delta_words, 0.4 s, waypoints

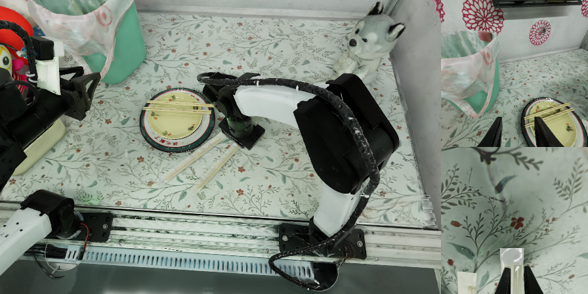R 57 694 349, 13 99 11, 75 -2 -66, 13. L -277 456 377, 37 28 88, 92 0 -39, 36. Camera 717, -1 90 43, 100 1 0

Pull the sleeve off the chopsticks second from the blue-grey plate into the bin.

R right 63 up 58 away 55 tipnear 7 cw 1 tipleft 5 close 13 L right 88 down 28 near 27 tipaway 7 cw 5 tipright 1 close 1
